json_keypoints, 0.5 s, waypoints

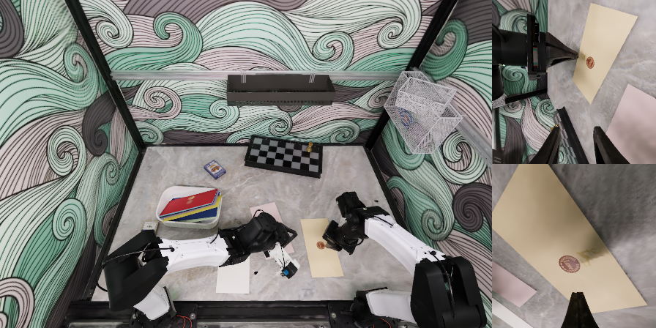R 208 -238 51, 8 23 -97, -59 -78 -23, 0. L 202 -91 130, 33 -78 -54, -21 49 -84, 35. Camera -128 53 884, 65 0 -76, -1 -100 0
{"right": {"points": [198.6, -265.3, 167.4, 214.1, -230.5, 53.2, 202.3, -246.0, 48.6]}, "left": {"points": [162.7, 2.2, 194.6, 196.2, -77.6, 107.1, 207.5, -104.9, 153.6]}}

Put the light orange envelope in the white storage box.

{"right": {"points": [228.7, -303.5, 152.2, 233.6, -270.1, 36.7, 221.5, -285.6, 33.4]}, "left": {"points": [151.8, -32.0, 146.3, 181.1, -114.6, 59.6, 191.0, -142.3, 107.7]}}
